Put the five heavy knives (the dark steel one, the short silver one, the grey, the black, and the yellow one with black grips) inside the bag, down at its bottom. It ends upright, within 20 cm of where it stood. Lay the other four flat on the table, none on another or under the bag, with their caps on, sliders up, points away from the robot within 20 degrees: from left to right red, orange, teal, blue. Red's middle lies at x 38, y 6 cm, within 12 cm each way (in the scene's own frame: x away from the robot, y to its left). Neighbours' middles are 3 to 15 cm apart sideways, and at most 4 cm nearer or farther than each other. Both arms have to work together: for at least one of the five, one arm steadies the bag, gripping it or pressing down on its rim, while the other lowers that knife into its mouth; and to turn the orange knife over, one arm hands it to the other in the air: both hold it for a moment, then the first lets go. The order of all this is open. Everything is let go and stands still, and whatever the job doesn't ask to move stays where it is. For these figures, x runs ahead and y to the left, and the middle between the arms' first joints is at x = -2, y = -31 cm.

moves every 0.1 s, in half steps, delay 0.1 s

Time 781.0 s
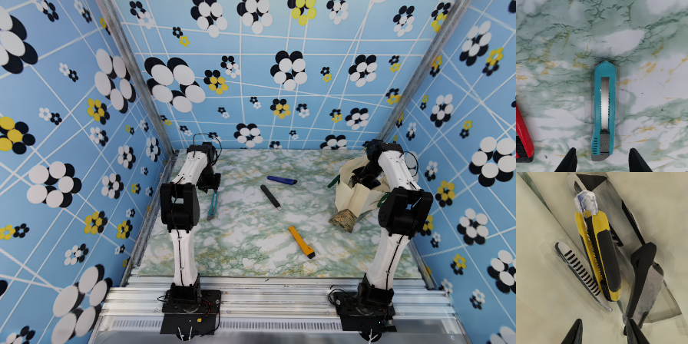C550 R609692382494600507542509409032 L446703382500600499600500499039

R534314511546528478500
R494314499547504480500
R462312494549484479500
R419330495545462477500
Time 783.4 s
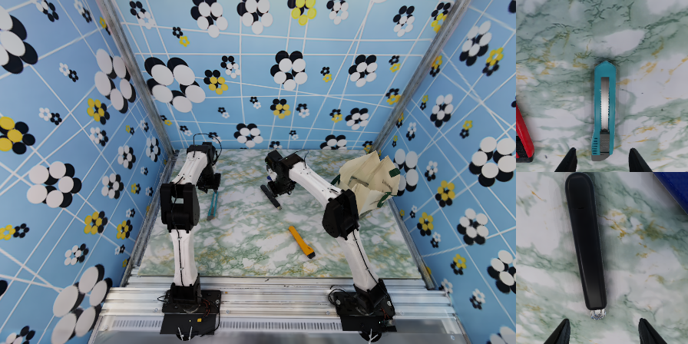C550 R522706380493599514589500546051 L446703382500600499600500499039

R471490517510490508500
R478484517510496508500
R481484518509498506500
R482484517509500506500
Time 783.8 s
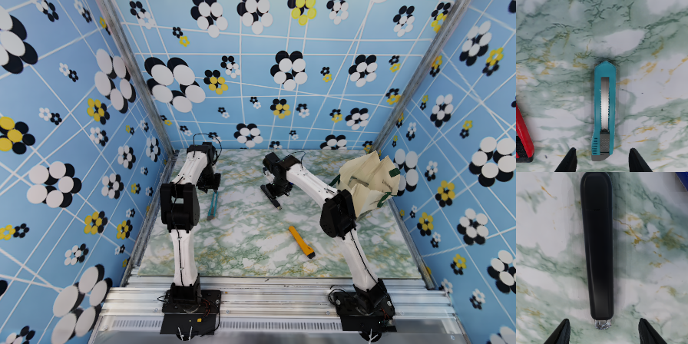C550 R520708380492599514586500551051 L446703382500600499600500499039

R482486517509500506500
R486490512506500505500
R490494507
R495494506
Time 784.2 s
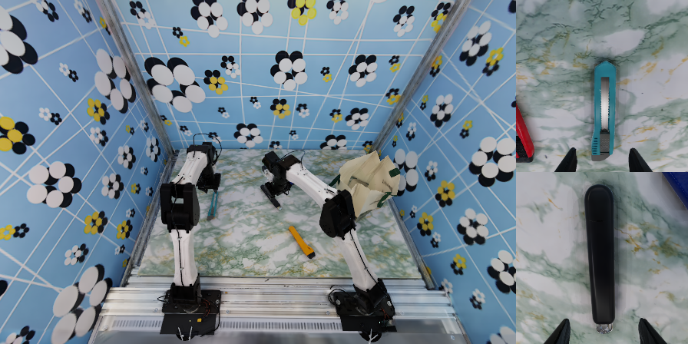C550 R518707382490598516586500551051 L446703382500600499600500499039

R497498502
R498498501
hold
hold
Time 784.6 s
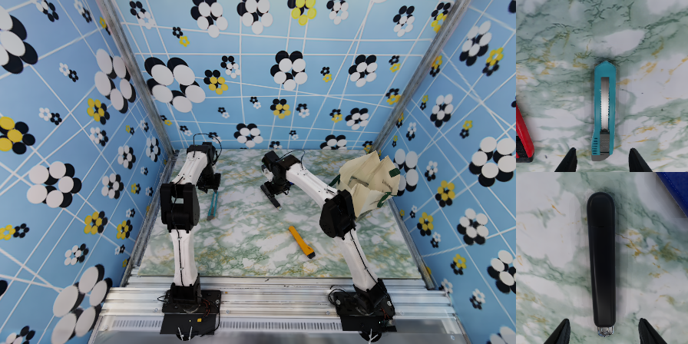C550 R518706383489598517586501551051 L446703382500600499600500499039

hold
R498518504499500498500
R494536509498498497500
R492560513494496495500
R492580510493496493500
R496578505493496493500
R499566503494496495500
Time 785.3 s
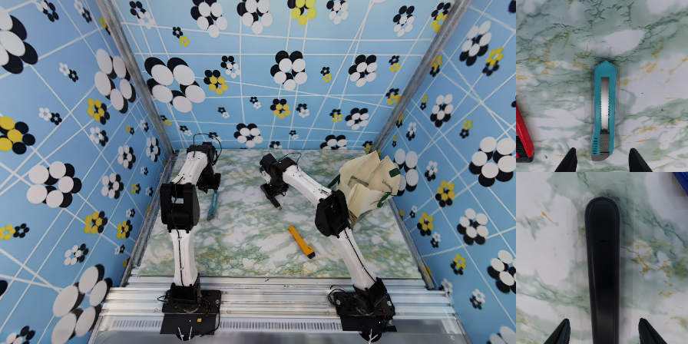C550 R516715385490598515586500552051 L446703382500600499600500499039

R499542503
R501532502
R502520499
R505518497
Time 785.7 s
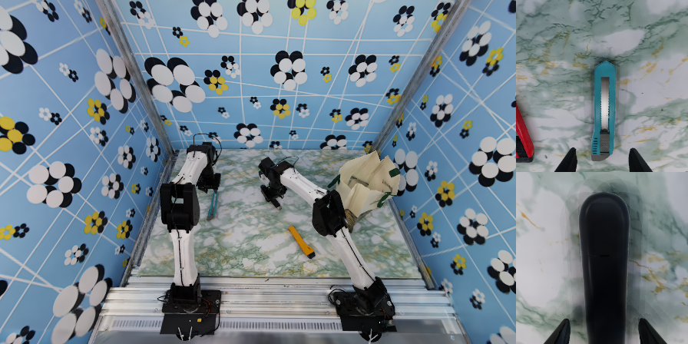C550 R515720386491599515585500552051 L446703382500600499600500499039

R507518493
R508518490495498496500
R508518490495498496500
R509520489495498496500
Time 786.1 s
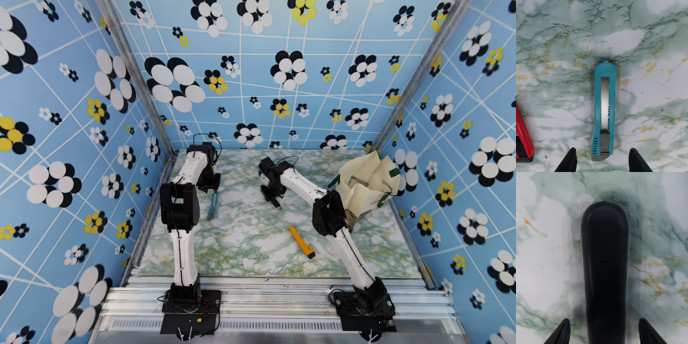C550 R515720386490598515585500553051 L446703382500600499600500499039

R509516492
R505508497
R505506497499500498463
R505506497499500498463
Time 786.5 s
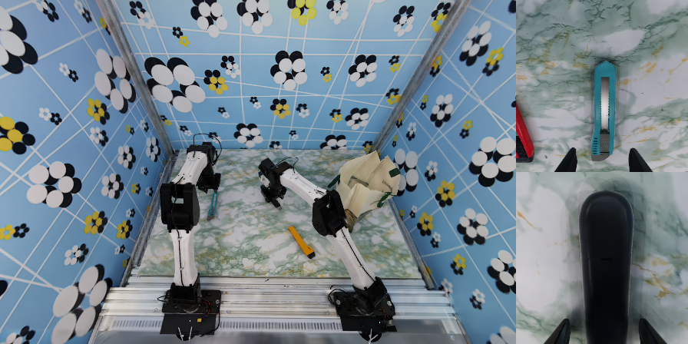C550 R515722386491599514585500553042 L446703382500600499600500499039

R505508494498500497481
R507506495498500497488
R507506495496500498488
R507506495498500497488
R507484495499500498490
R507462495500500500490
R509420496504504502490
R512376499509508506490
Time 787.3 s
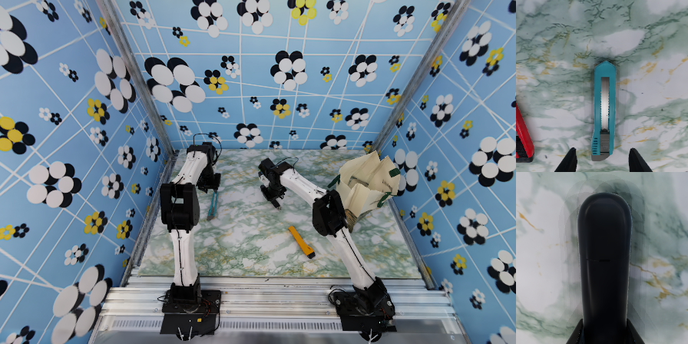C550 R516721385491599514585500553027 L446703382500600499600500499039

R526330509515522514490
R540294519522536521490
R562274520525552526490
R580272525525564529490
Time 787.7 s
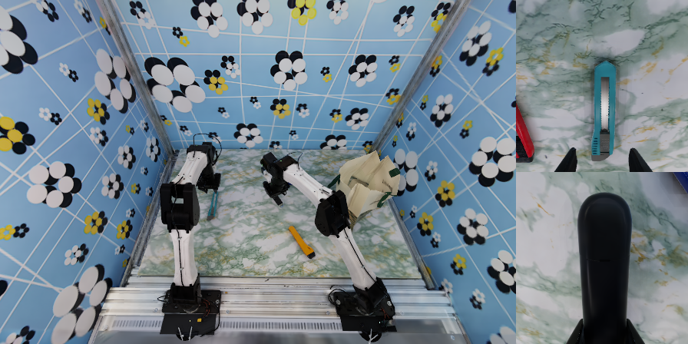C550 R519708384491598515588501547027 L446703382500600499600500499039

R597288521521572531490
R602308515520576533490
R609328503516578535490
R614332500516580538490
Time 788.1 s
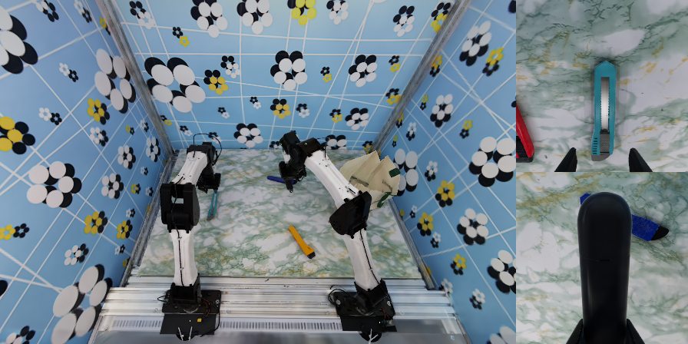C550 R533681388486595528598510516027 L446703382500600499600500499039

R620342498517580539490
R623352496515580540490
R626366494515580540490
R627376491515580540490
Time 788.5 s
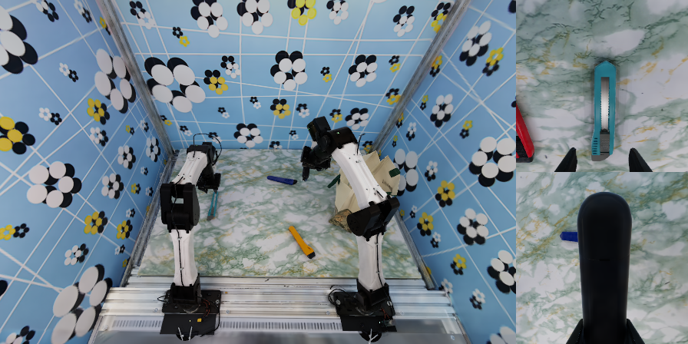C550 R552663390485591538594525478027 L446703382500600499600500499039

R631388490514580539490
R635402485511580538490
R641426484506582534490
R645442481504582531490
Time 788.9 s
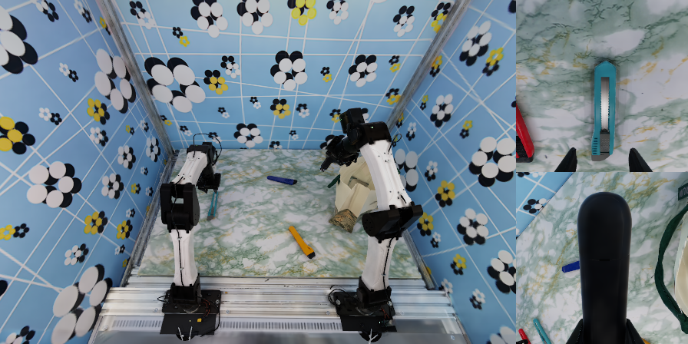C550 R574654390488589545573539443027 L446703382500600499600500499039

R640464478500578524490
R637482474495574518490
R617492473493564512490
R600504473491554508490
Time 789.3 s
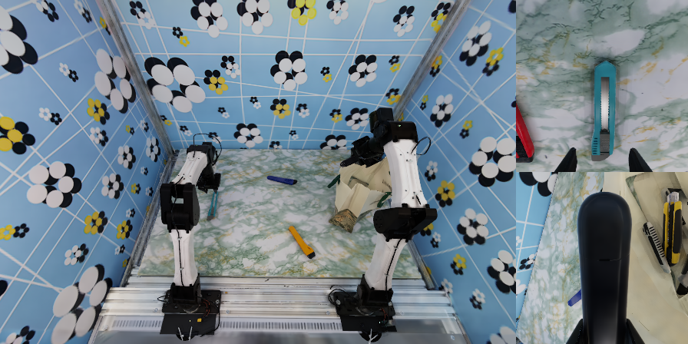C550 R597654388496591542540540418027 L446703382500600499600500499039

R574506481492542506490
R559510487492534503490
R539504493496522501490
R525492498501514497490
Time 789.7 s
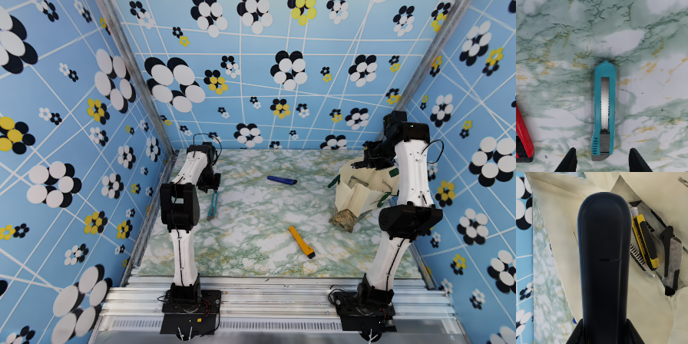C550 R608658386500594535522535409027 L446703382500600499600500499039

R518478498507510495490
R515474497508508494490
R513474498508508494490
R513474498508508494490
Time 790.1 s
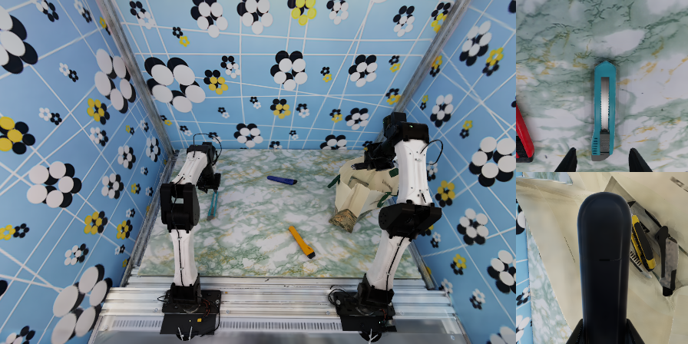C550 R609659385500594533519533407027 L446703382500600499600500499039

R513474498509506496490
R511476498508504497490
R506478498508502497490
R503478501508502497490
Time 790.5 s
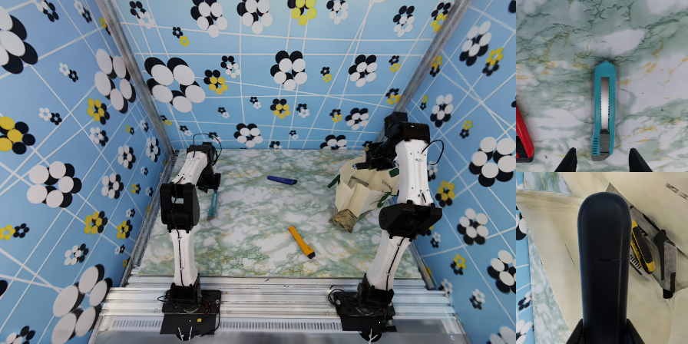C550 R610659385502594534517533407027 L446703382500600499600500499039

R499484498
R498488501
R498494501
hold
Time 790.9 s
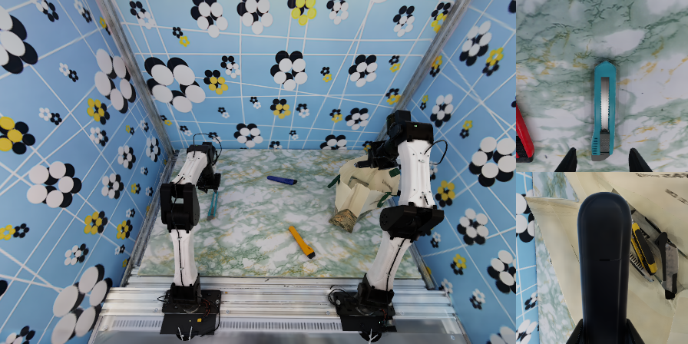C550 R611656385504593537517536408027 L446703382500600499600500499039

R498506504
R497504502
R498506501
R500506500
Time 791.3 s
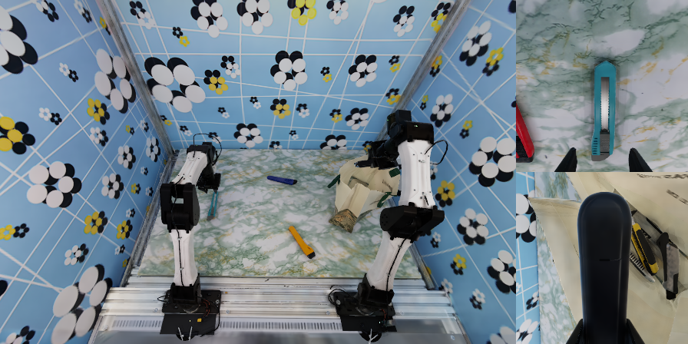C550 R611655385504593538517537408027 L446703382500600499600500499039

R500506500
R499506498
R499506498
hold
hold
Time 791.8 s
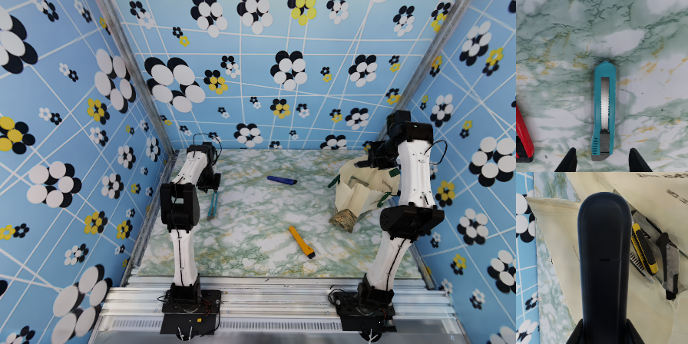C550 R611656385504593537517536408027 L446703382500600499600500499039

hold
hold
R498522501495496503490
R498546501491492504490
R495584503484486508490
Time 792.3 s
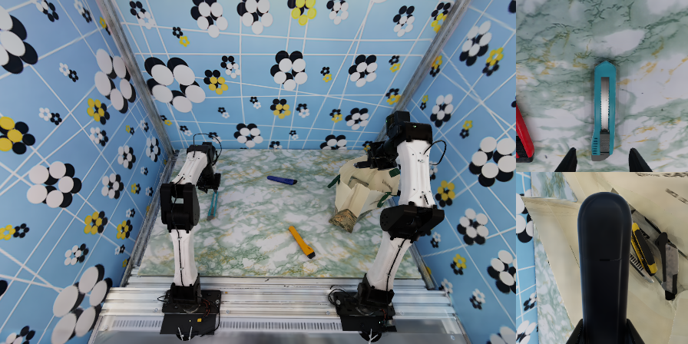C550 R611658385503594535517534408027 L446703382500600499600500499040

R493608507483478511490
R489622502487470513490
R486626500490464514490
R478610493497458514490
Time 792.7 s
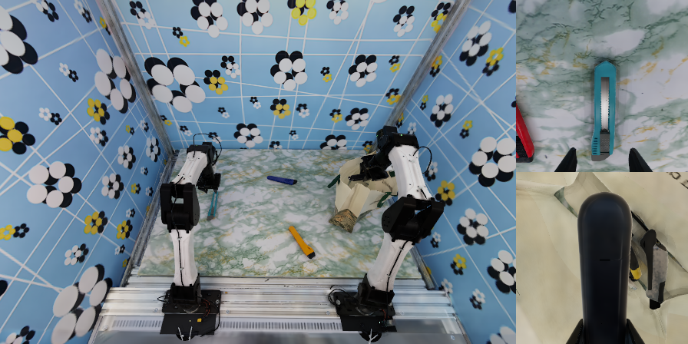C550 R610679382495598520523521405027 L446703382500600499600500499040

R472592495503452515490
R474564494507450514490
R477542499511452512490
R484520501512458511490
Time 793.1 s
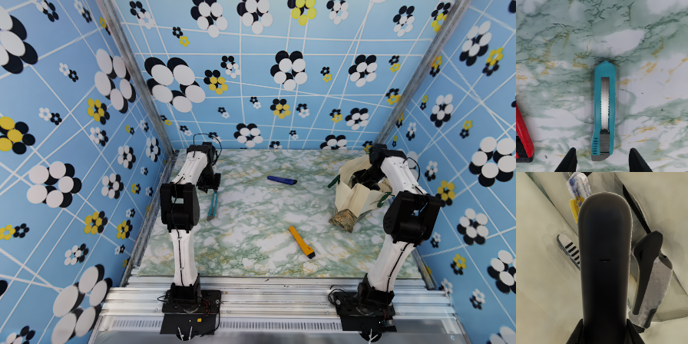C550 R606696379486598513541517410027 L446703382500600499600500499040

R486510500510462510490
R487502499506474508490
R488500496503482508490
R491500494500490507514
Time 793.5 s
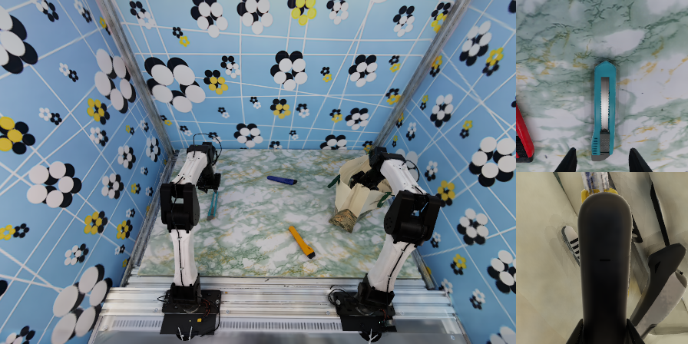C550 R605699379482597515553522418027 L446703382500600499600500499040

R490500492500492507512
R492500491499494506509
R493500490499496506500
R495498493
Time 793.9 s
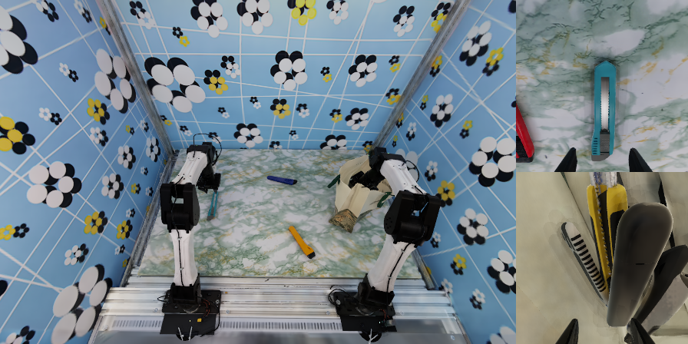C550 R605699379480597515555524420038 L446703382500600499600500499040

R497498495
R502490499498510501500
R505482504498520497500
R514448517500538493500
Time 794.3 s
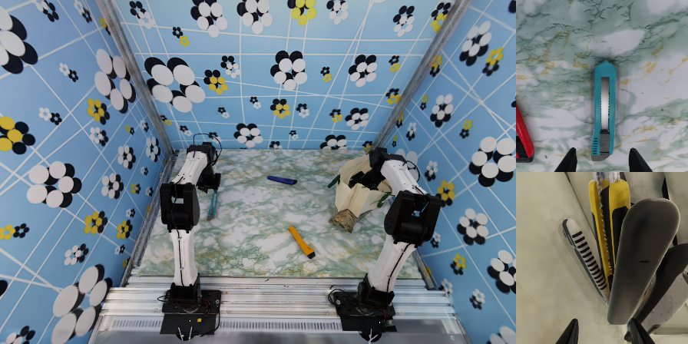C550 R604699379479597515555525420038 L446703382500600499600500499040

R525416529504552488500
R530374537512558485500
R533358531512558485500
R516352509512546485500
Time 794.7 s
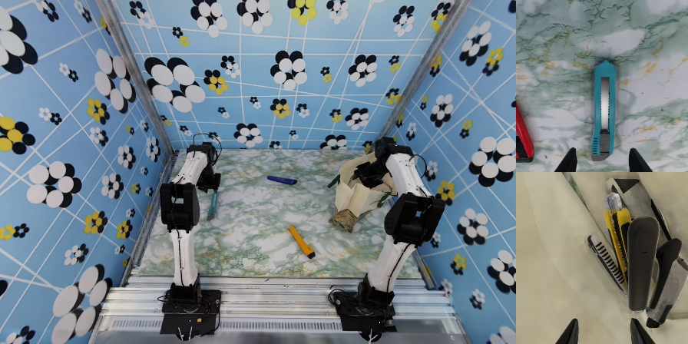C550 R608684385486596525538529412038 L446703382500600499600500499040

R499358491512536485500
R462386465508510483500
R435400450506488481500
R413410436509468477500
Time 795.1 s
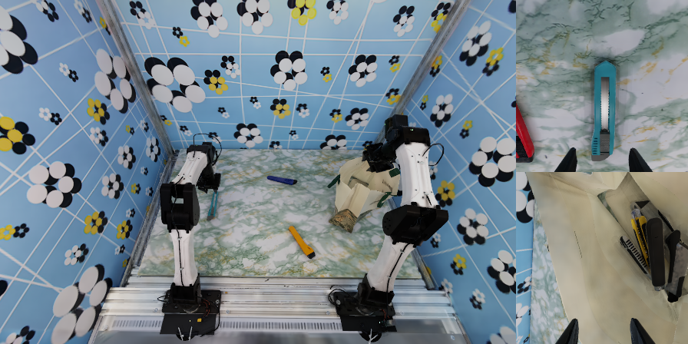C550 R606659385496592539530538412038 L446703382500600499600500499040

R401406429514454474500
R395424424513442469500
R392444423511436466500
R399488426501432466505
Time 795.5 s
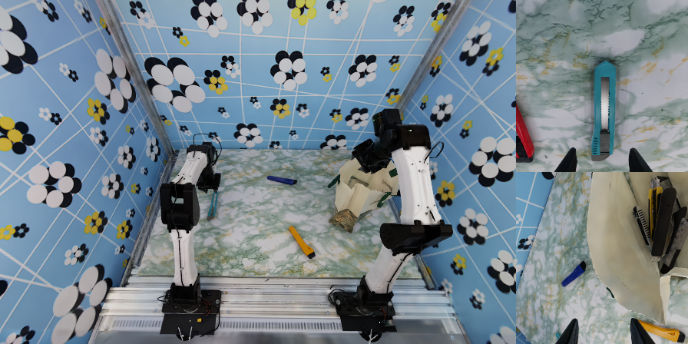C550 R587644374494589545555541427038 L446703382500600499600500499040

R406524429492432464505
R417564435487432463506
R423584441484432462500
R431600448485432464506
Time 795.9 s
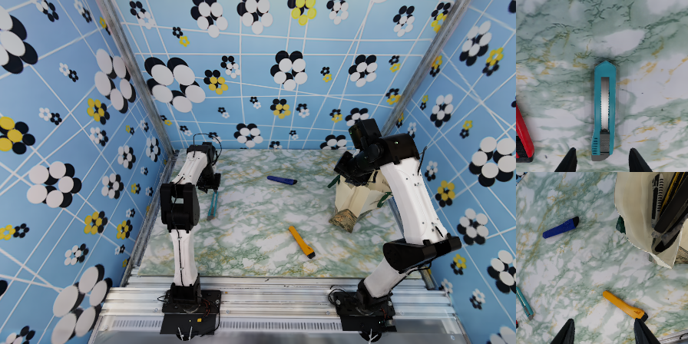C550 R570647358490593537584528453045 L446703382500600499600500499040

R433604458489432469500
R438616462490432471505
R440624466490432475500
R443628466490432478500
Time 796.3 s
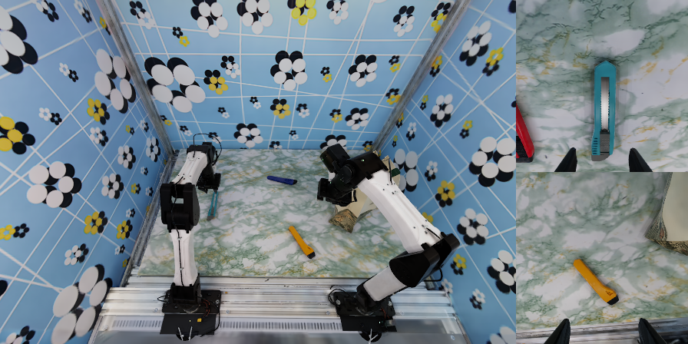C550 R559666346494598519598509485051 L446703382500600499600500499040

R444630468490432482500
R445626469491434487500
R446626471489436491500
R450614476489444495500
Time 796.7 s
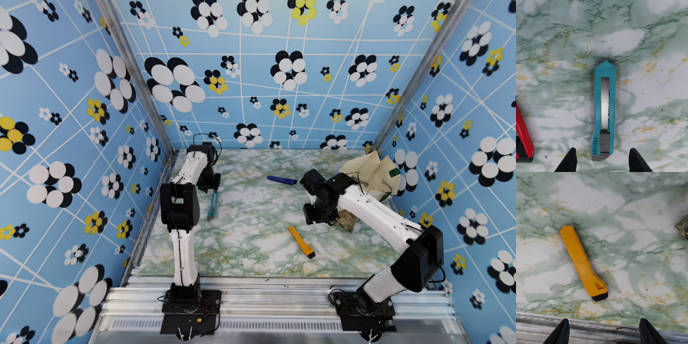C550 R553687336499600507598500520052 L446703382500600499600500499040

R453608481488452496500
R462588487491462497500
R467568491493470497500
R478544496496480498500
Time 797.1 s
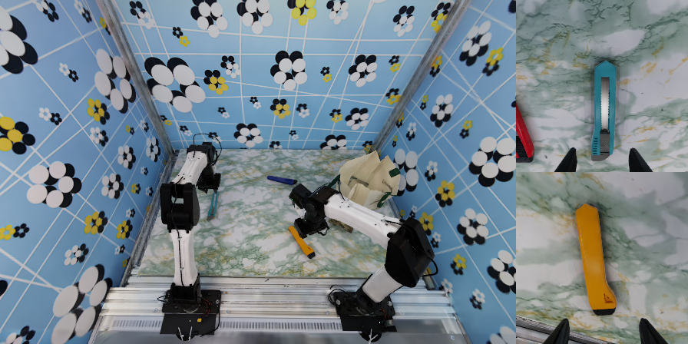C550 R547702332500600501591500542052 L446703382500600499600500499040

R484528498499488498500
R491522501498494497500
R494520499497498495500
R496520498497498495500
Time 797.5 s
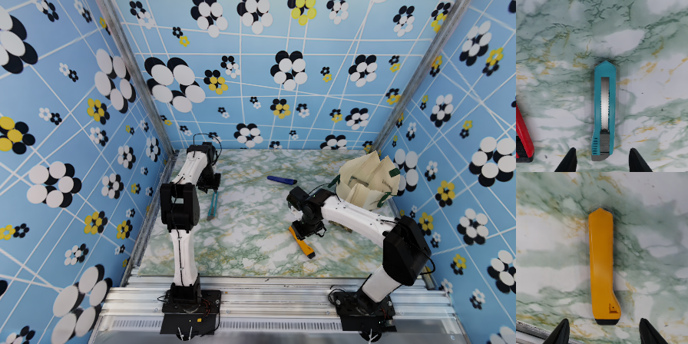C550 R545704332498600501588501547052 L446703382500600499600500499040

R498520497497498495500
R498516497
R501510497
R500504500
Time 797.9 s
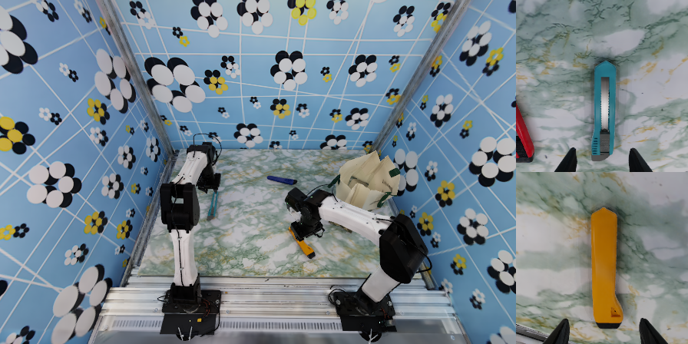C550 R545706332500600500588500548052 L446703382500600499600500499040

hold
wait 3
R500520500
R500540500
R502562499
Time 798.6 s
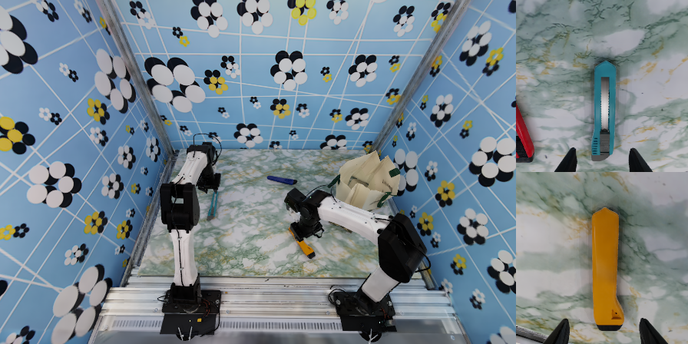C550 R545708331500600500587500548052 L446703382500600499600500499040

R498570504
R493562507
R489554512505502504500
R487536513506502505500
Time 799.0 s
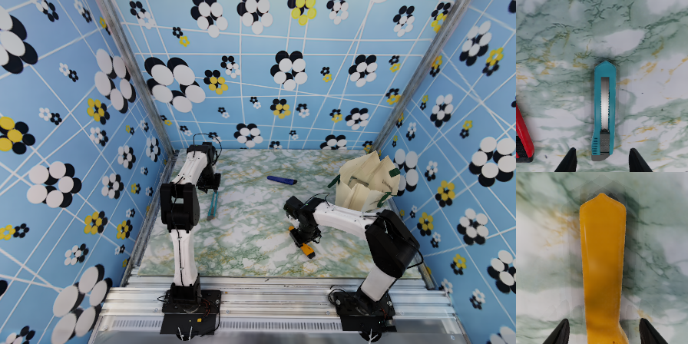C550 R546719330502600497587499549052 L446703382500600499600500499040

R489524512505502504500
R492510510503502505500
R495508506
R495508506
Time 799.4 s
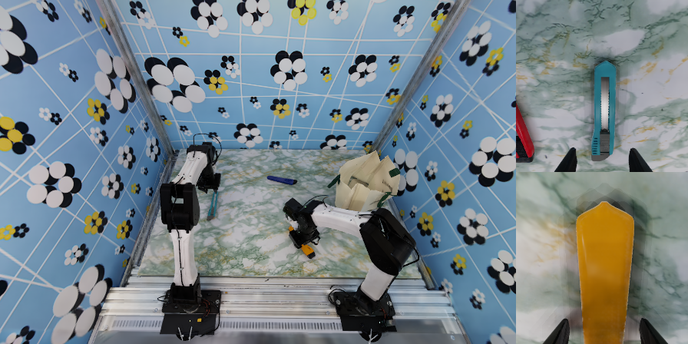C550 R546722330502600498587500549052 L446703382500600499600500499040

R496508508
R496508508
R496508508
R496508508504502502463 L513492494504498492500
R496508508504502502463 L525484488508496483500
R499508506503502501481 L549466476515492465500
R501508504502502499490 L570438474527488450500
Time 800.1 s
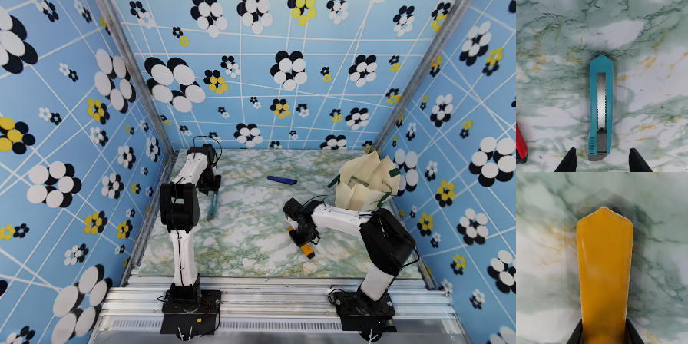C550 R545722331501600498587500548027 L448705379504600497600496499040

R501508504502502499490 L590414475537486436500
R501508504502502499490 L601406477541484429500
R501484504 L607408480542488423500
R501460504 L612410479541490419500
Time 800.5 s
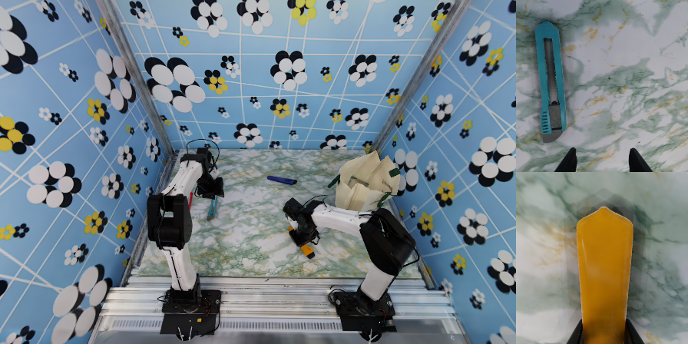C550 R545722331501600498588500548027 L459696370530595509595470504040

R496412505502502506490 L613406481543494417506
R490368507502502513490 L615398480545498416506
R476328504500504536490 L612386479549504416507
R466312496496506554490 L612378477552508416500
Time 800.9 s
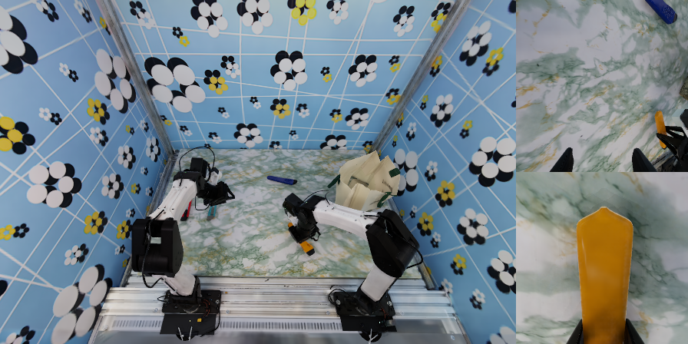C550 R543712332497600499588503548027 L472687363560576526578438503046

R462324490490504570490 L608372475553514418505
R454342483485498578490 L603366471554518420500
R442356479484492583490 L592362471553520425505
R433356483488488588490 L581360466551522429500
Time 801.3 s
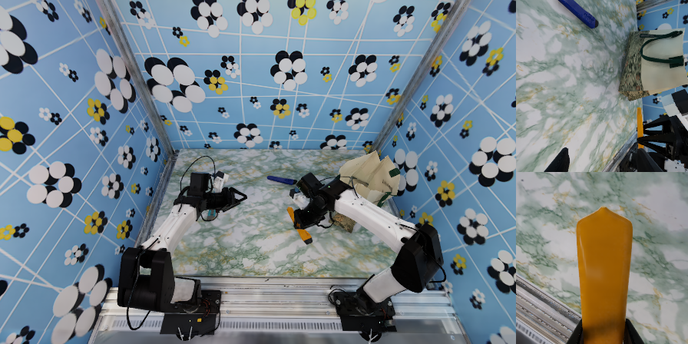C550 R538688334466594499585531543027 L487677356582544535551415488051

R426350487494482594490 L570358464553522435500
R425342493500480599490 L561358458552522438500
R425336500505478600490 L553362454551522443500
R427332503510474600490 L547364449551522446500
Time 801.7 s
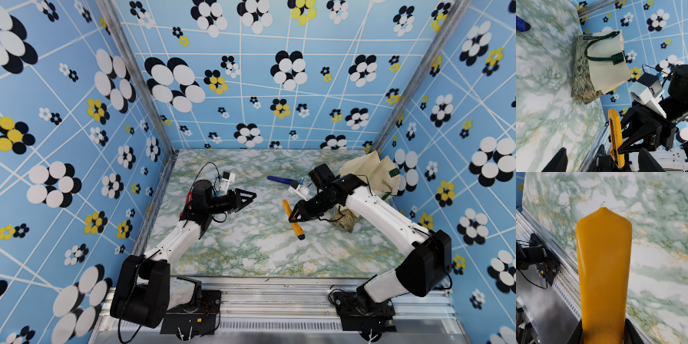C550 R529674333433574490565564541027 L497665351593513534523407472054

R438340506513474590490 L537376448547520451500
R450346505515474582490 L529396451540518456500
R463368503515478568490 L518418459534514465500
R474388501512480557490 L514430464530510470500
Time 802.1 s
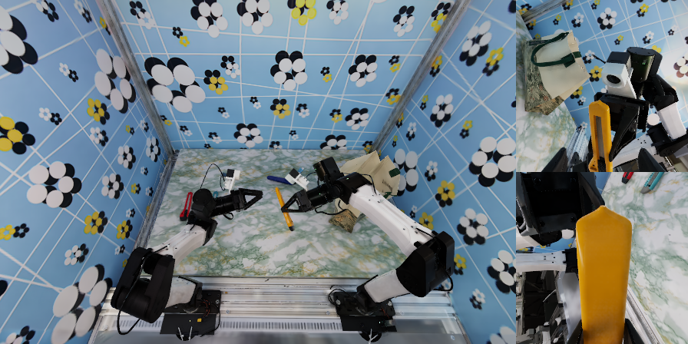C550 R520658335412545484533582547027 L503652346596489526501409458054

R486414500510486539490 L505446472524506479500
R492436498509490528490 L503460479519502485500
R499450498508494519490 L498470487515500490500
R499458498507494514490 L500480490512500492500
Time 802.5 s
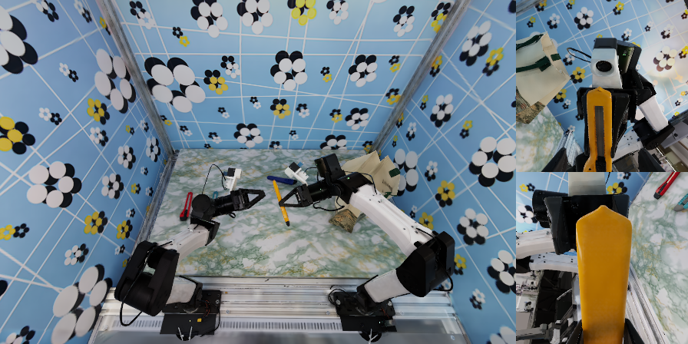C550 R518651335407532481519585550027 L504647343596479521492413451054

R501462497506496513490 L502484492510500493500
R502462499506496513490 L500486493508500494500
R502466499507496510490 L500490493507500495500
R502472499506498508490 L499492496
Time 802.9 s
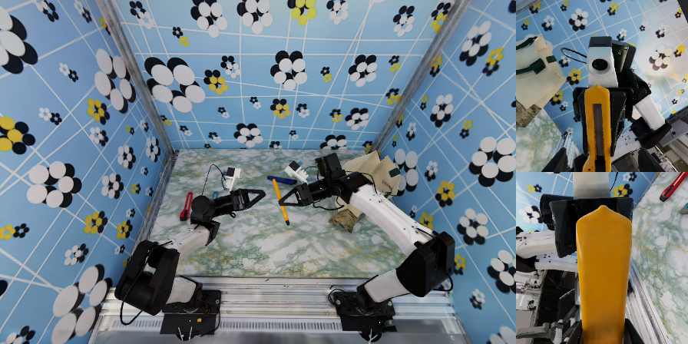C550 R517649335406529480515585550027 L504645342595477520490415449054

R501482497505498504490 L501496497
R502494496
R503496498
R503498498
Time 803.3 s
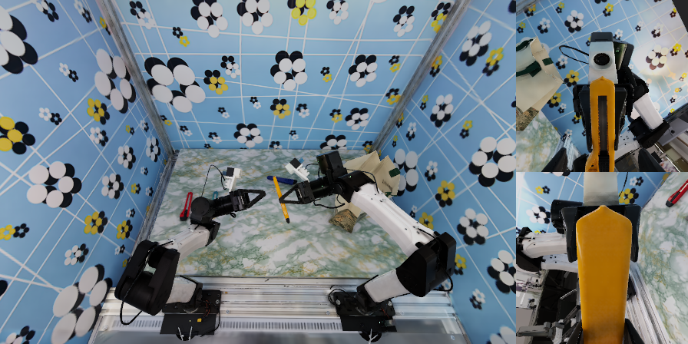C550 R517646335406526479512585552027 L504644342595475520489416447054

hold
hold
hold
hold
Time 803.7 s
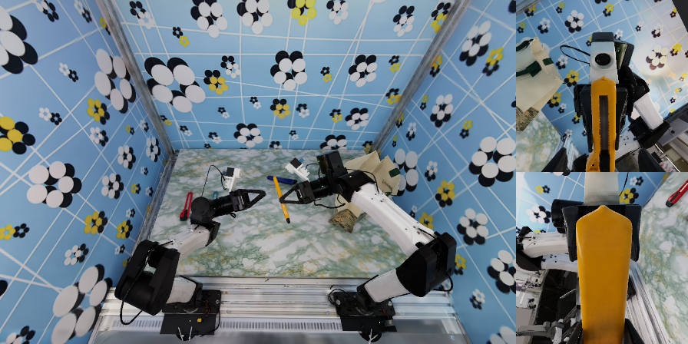C550 R517646335406527479512585552027 L504644342595475520489416447054

hold
hold
hold
hold
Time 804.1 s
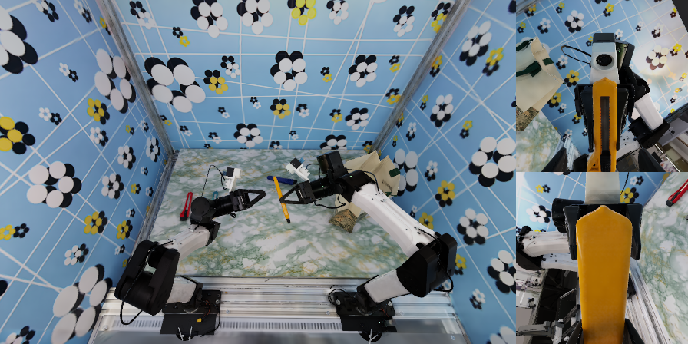C550 R518646335406527479512584552027 L504644342595475520489416447054

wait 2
L518496505
L534490508
L551482514
L558468521504496499500
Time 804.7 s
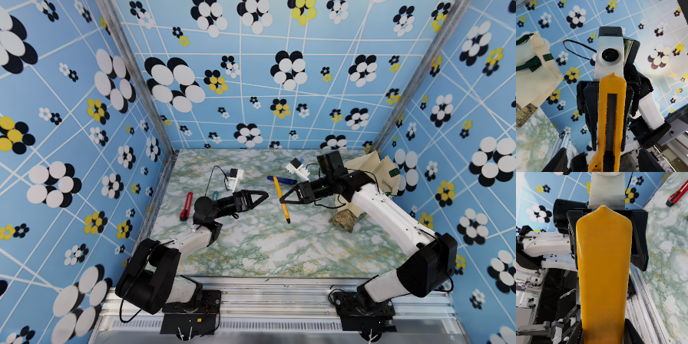C550 R518646335406527479512584552027 L508645341595476519489414450054

L552466523506494498500
L545470523506492498500
L529478521507492500500
L520478518507494500500
